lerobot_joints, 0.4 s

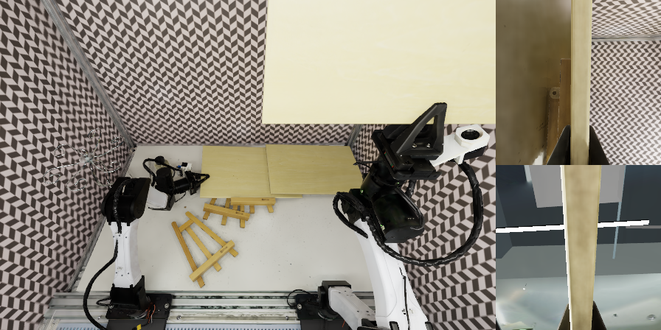R joints 0 60 68 80 0 90, 141 -304 688, 5 0 100, 100 0 -5, 9. L joints -4 132 61 57 56 -74, 484 137 66, 49 -86 -15, 2 -16 99, 8. Camera -110 -59 881, 63 1 -78, 0 -100 -1
{"right_j1.pos": -0.3, "right_j2.pos": 60.4, "right_j3.pos": 67.9, "right_j4.pos": 80.4, "right_j5.pos": 0.2, "right_j6.pos": 90.2, "right_grip.pos": 9, "left_j1.pos": -3.8, "left_j2.pos": 131.6, "left_j3.pos": 60.6, "left_j4.pos": 57.0, "left_j5.pos": 56.0, "left_j6.pos": -73.7, "left_grip.pos": 9}

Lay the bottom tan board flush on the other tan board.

{"right_j1.pos": -0.3, "right_j2.pos": 60.5, "right_j3.pos": 67.9, "right_j4.pos": 80.4, "right_j5.pos": 0.2, "right_j6.pos": 90.2, "right_grip.pos": 0, "left_j1.pos": -6.1, "left_j2.pos": 114.8, "left_j3.pos": 67.7, "left_j4.pos": 12.2, "left_j5.pos": 48.4, "left_j6.pos": -57.5, "left_grip.pos": 0}
